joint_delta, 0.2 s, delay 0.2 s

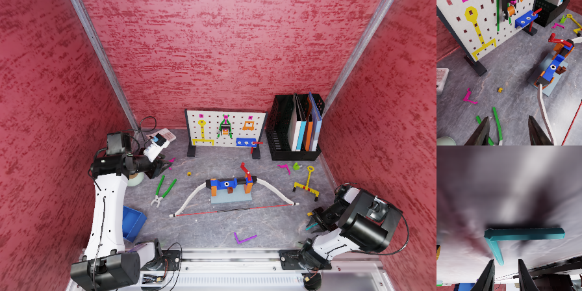R joints -41 91 42 -67 -10 22, 116 -371 19, -20 40 -89, -91 -41 2, 25. L joints 12 70 79 -66 40 45, 290 255 295, 55 -54 -64, -71 -70 -1, 44. Camera -111 64 879, 63 -2 -77, -1 -100 2

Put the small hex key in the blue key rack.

R507497498517493510501 L500500500500500500499
